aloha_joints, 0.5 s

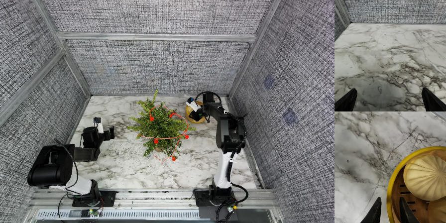R joints 0 118 85 -30 -26 -37, 486 -230 71, 42 44 -79, 70 -71 -3, 26. L joints 5 88 20 43 2 0, 377 330 75, 91 3 -41, 4 -100 1, 94. Camera -138 -51 860, 64 -1 -77, -1 -100 1
[0.088, 1.530, 0.348, 0.748, 0.040, 0.006, 1.00, -0.008, 2.054, 1.492, -0.524, -0.453, -0.652, 0.28]

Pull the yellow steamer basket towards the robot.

[0.088, 1.530, 0.348, 0.748, 0.040, 0.006, 1.00, 0.010, 2.103, 1.507, -0.459, -0.450, -0.646, 0.28]
